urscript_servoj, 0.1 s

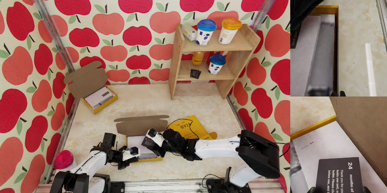R joints 61 91 39 16 -1 0, 204 64 92, 38 71 -59, 88 -48 -1, 51. L joints -9 63 15 -27 51 70, 135 150 51, 4 -79 -61, -100 -5 1, 3. Camera -132 100 888, 64 -1 -77, -3 -100 -1
servoj([1.0561, 1.5964, 0.6821, 0.2876, -0.0179, -0.0045]) # right
rq_move(114) # right
servoj([-0.1538, 1.1015, 0.2682, -0.4646, 0.8864, 1.2259]) # left
rq_move(247) # left

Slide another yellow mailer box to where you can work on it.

servoj([1.0439, 1.6255, 0.6938, 0.2952, -0.0351, -0.0257]) # right
rq_move(123) # right
servoj([-0.1534, 1.0958, 0.2672, -0.4833, 0.8877, 1.2468]) # left
rq_move(255) # left
